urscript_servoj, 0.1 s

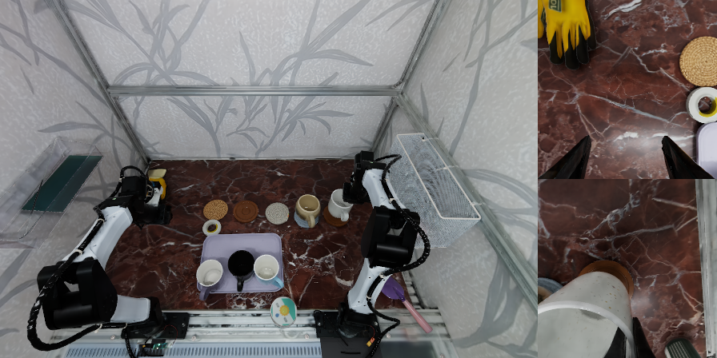R joints -10 109 92 -61 4 3, 400 -387 118, 20 -10 -98, -24 -97 5, 7. L joints 9 81 61 -45 3 8, 327 343 131, 41 0 -91, 0 -100 0, 70. Camera -117 -56 883, 64 0 -77, 0 -100 0
servoj([-0.1723, 1.9018, 1.6089, -1.0609, 0.0632, 0.0477]) # right
rq_move(235) # right
servoj([0.1595, 1.4141, 1.0657, -0.7937, 0.0610, 0.1442]) # left
rq_move(63) # left

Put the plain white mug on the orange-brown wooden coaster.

servoj([-0.1792, 1.9299, 1.5795, -1.0299, 0.0489, 0.0459]) # right
rq_move(255) # right
rq_move(64) # left
